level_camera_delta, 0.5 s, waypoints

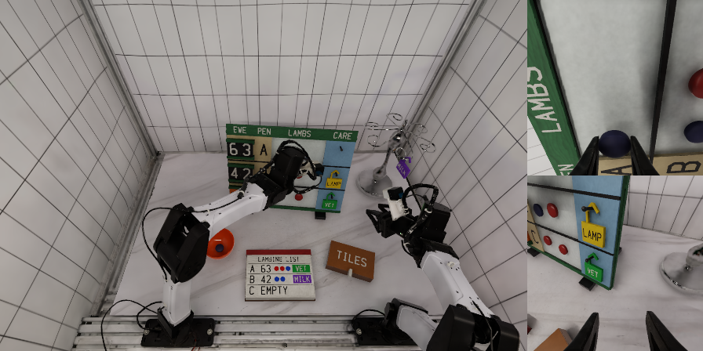R 356 715 458, -39 44 81, 91 2 42, 45. L 72 614 606, 12 33 94, -6 94 -33, 28. Camera 885, 0 76 65, 100 1 0

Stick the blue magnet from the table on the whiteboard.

R501497502501500500501 L494506527502495500493
